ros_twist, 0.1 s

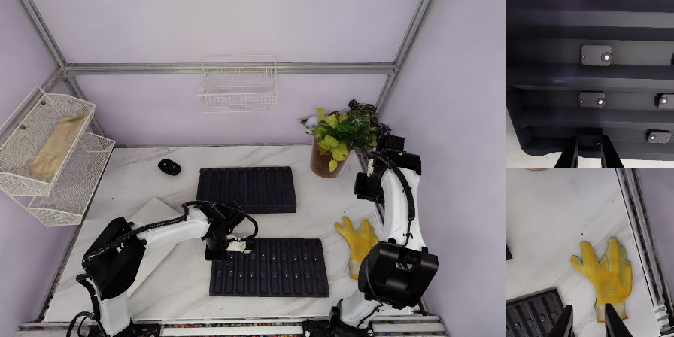R 331 -410 212, 28 -9 -96, -30 -95 0, 27. L 232 44 31, 1 -1 -100, -100 2 -1, 17. Camera -121 -55 905, 63 -2 -77, -2 -100 0

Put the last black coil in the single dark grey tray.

right_twist: {linear: {x: 0.000, y: 0.000, z: 0.000}, angular: {x: 0.00, y: 0.00, z: 0.00}}
right_gripper: {position: 0.027}
left_twist: {linear: {x: 0.000, y: 0.004, z: -0.008}, angular: {x: 0.01, y: 0.05, z: 0.00}}
left_gripper: {position: 0.001}
